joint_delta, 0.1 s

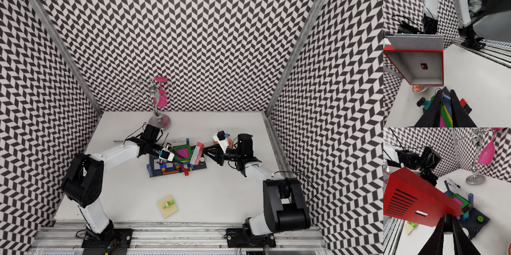R joints 5 85 40 17 -65 -9, 328 -125 172, 30 93 -21, 89 -36 -29, 16. L joints -26 104 70 -23 71 85, 283 -9 167, -26 -93 -27, -81 36 -45, 15. Camera -107 -60 880, 63 0 -77, 0 -100 -1

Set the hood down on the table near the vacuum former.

R500500500500500500484 L512485512463517528501
